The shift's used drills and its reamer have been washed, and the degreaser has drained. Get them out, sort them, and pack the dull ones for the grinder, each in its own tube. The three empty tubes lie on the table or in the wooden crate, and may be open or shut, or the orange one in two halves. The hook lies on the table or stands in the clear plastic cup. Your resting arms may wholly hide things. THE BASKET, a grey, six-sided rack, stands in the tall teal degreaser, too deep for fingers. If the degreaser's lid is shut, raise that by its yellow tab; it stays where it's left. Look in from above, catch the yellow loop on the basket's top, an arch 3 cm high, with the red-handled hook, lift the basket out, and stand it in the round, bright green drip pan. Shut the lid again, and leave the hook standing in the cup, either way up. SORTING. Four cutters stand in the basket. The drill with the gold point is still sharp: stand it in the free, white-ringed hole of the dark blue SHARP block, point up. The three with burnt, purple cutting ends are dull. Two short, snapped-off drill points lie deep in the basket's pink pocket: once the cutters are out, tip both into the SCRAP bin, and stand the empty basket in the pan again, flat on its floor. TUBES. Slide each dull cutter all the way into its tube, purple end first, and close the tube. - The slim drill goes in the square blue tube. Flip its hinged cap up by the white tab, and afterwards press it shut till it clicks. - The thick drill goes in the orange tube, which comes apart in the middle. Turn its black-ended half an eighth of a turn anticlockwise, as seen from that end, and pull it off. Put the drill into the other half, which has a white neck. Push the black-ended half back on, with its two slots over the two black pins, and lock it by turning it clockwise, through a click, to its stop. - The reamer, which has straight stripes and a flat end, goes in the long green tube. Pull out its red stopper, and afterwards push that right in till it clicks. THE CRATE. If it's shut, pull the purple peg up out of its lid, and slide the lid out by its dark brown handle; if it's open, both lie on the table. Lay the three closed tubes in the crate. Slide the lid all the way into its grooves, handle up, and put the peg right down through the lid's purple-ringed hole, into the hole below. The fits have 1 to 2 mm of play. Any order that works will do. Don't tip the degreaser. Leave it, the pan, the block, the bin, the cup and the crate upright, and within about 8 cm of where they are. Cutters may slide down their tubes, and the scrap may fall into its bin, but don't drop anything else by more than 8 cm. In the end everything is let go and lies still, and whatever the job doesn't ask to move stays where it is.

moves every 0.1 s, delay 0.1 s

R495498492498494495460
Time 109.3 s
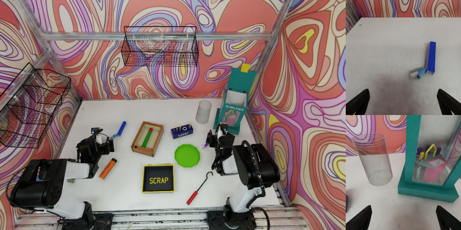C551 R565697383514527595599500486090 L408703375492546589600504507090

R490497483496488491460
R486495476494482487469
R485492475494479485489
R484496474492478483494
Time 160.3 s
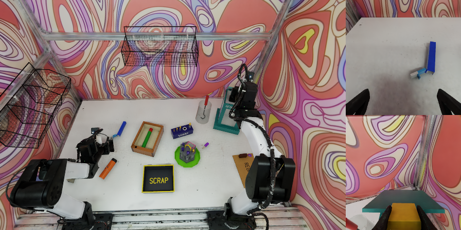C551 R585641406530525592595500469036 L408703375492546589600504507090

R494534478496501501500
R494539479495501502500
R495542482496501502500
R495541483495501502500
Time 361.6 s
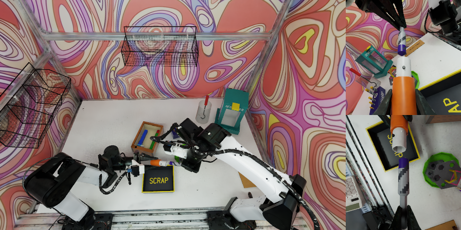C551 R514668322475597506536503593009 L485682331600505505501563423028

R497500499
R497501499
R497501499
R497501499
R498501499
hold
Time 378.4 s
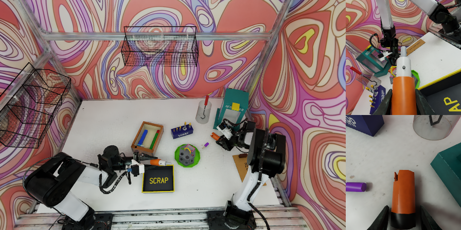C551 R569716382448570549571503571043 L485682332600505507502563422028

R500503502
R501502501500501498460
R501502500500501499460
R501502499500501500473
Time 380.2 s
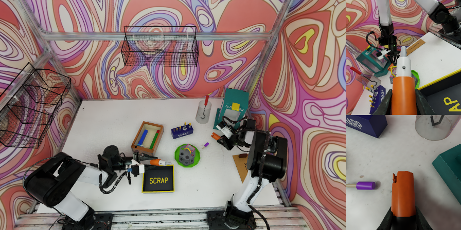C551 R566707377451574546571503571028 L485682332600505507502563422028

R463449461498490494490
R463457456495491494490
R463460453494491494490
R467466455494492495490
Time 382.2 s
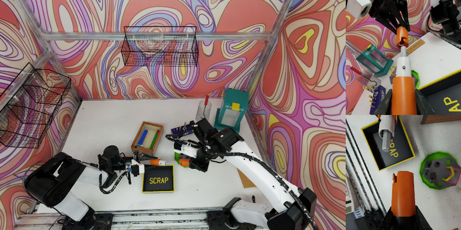C551 R520672323466594507536506593028 L485682332600505507502563422028

R487486495501502502490
R486489500502502503490
R485492503502502504490
R485492505503502504490
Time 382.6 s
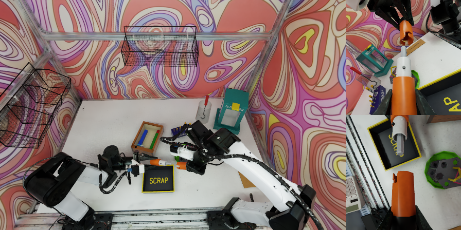C551 R518671321469595505536507593028 L485682332600505507502563422028

R484490506503501505490
R482490507504501506490
R482489508504501507490
R484488508505501507490
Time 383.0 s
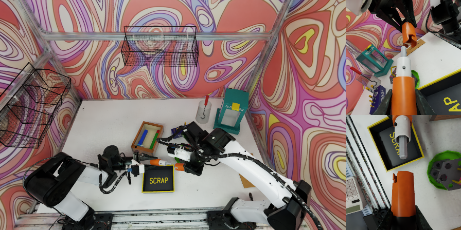C551 R516673320470595504536508593028 L485682332600505507502563422028

R487487508505501507490
R489486508505501507490
R489486507505501507490
R489486507505500507490
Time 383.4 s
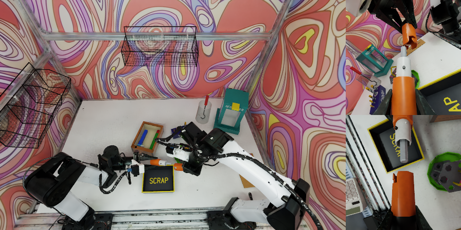C551 R515673320470595504537507593028 L485682332600505507502563422028

R489486507505500507490
R491488506504500506490
R494492503502500504490
R497495500
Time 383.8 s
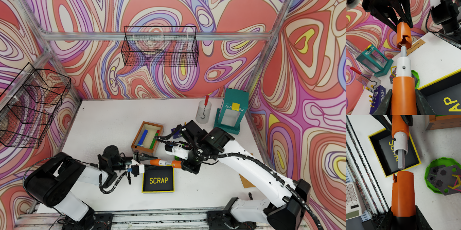C551 R513670323466594508537505593028 L485682332600505507502563422028

R498497499
R499498498
R499499498
hold
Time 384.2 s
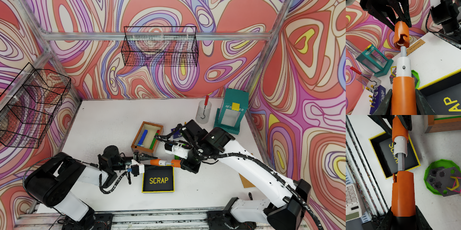C551 R512670323465593508537506593028 L485682332600505507502563422028

hold
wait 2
R496503501500500501490
R492506502
R490507503
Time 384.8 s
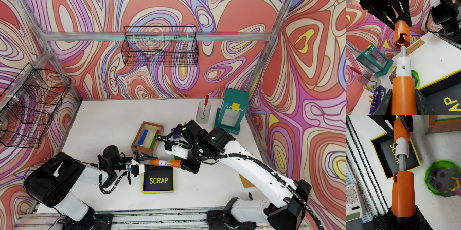C551 R511669322463593509536506593028 L485682332600505507502563422028

R490509503500500501490
R491512503
R491514503
R489514505499500500490
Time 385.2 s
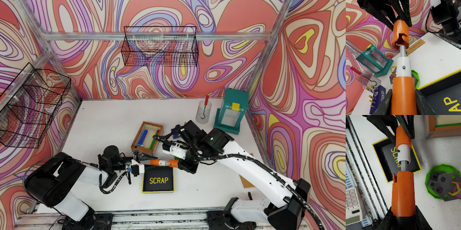C551 R509670322462592509536506593028 L485682332600505507502563422028

R491513505
R493512504
R494512503
R496511502
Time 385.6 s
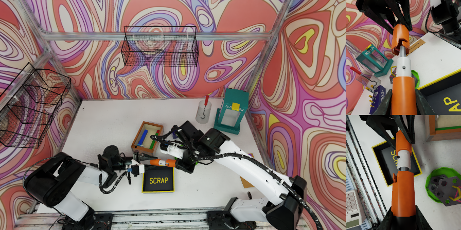C551 R507671323462592509536506593028 L485682332600505507502563422028

R497510502
R498510502
R498510502
R498510502
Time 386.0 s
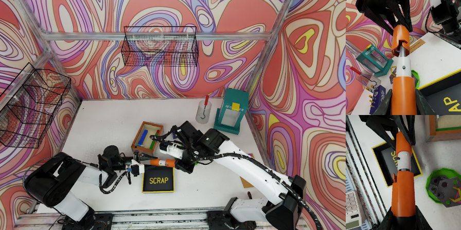C551 R506671324461592509536506593028 L485682332600505507502563422028

R499509501
R500506500
R501503499
R501501499
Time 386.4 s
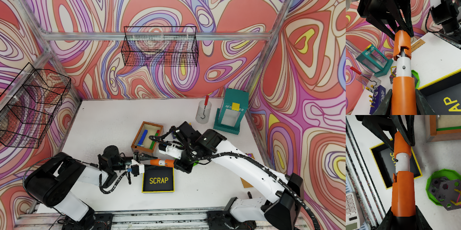C551 R506673324462592509536506593028 L485682332600505507502563422028

R502501499
R502501499
R502501499
R502501499
R502501499
R502501499
R502501499
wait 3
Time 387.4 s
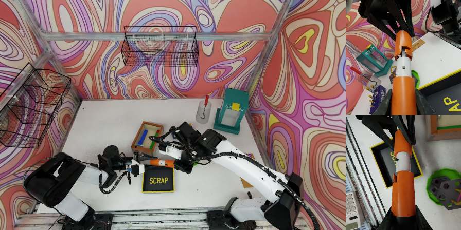C551 R506673324462592508536507593028 L485682332600505507502563422028

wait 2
R498501501
R495502501
R493503502
R491503503
R492501503
R493499504
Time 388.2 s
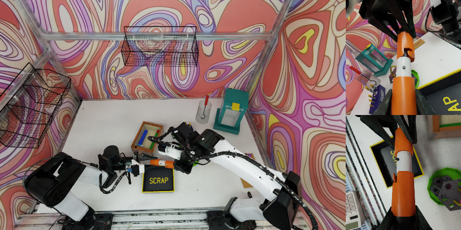C551 R506675324464593507536507593028 L485682332600506507502562422028

R493498503 L500497501
R493498503502500502490 L500497500
R493498503502500502490 L500497500
R493498503502500502490 L500497500
R493498504502499502490 L500497500
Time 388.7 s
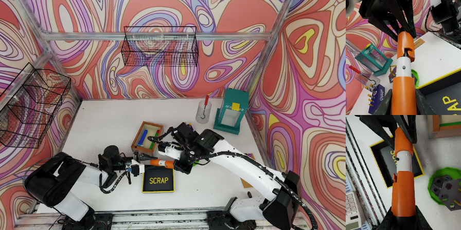C551 R506675324464593507537507593028 L485682332600506507502562422027

R494498504502499502490 L501497500
R494498503 L501497500
R495498503 L501497500
R495498503 L501497499
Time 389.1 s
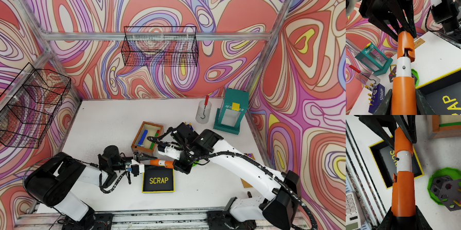C551 R505675324464593507537507593028 L484683332600506507502562421027

R495498503 L501497499
R495498502 L501497499
R495498502 L501497499
R495498502 L501497499
R495498502 L501497499
R495498502 L501497499
R495498502 L501497499
R495498502 L501497499
R498496501 L501497499
R501495500 L501497499
R503494499 L501497499
R505493498 L501497499
R505494498 L501498499
R505496499
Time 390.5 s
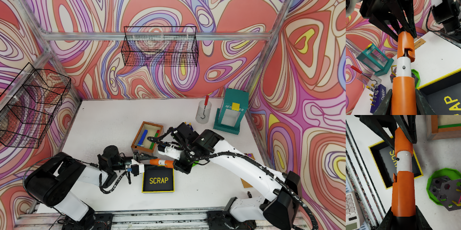C551 R505674324464593508536506593028 L485682333600505508503564423027

R505497499
R505497499
R504497498
R504497498
